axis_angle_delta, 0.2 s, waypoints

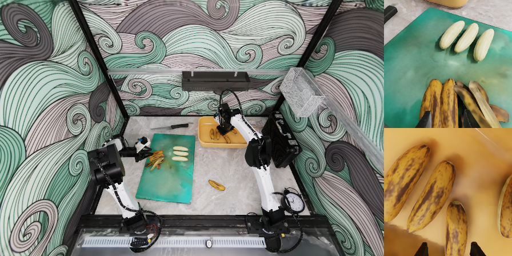R 529 -154 75, 29 -2 -96, 51 -84 17, 39. L 367 309 83, 33 -78 -54, -92 -39 1, 30. Camera -134 62 892, 65 0 -76, 0 -100 0

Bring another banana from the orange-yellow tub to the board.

right position: 0.0 -0.8 -0.7; rotation: -0.94 0.24 -0.25 2.1; gripper: 4.0
left position: 0.0 0.0 0.0; gripper: 3.1
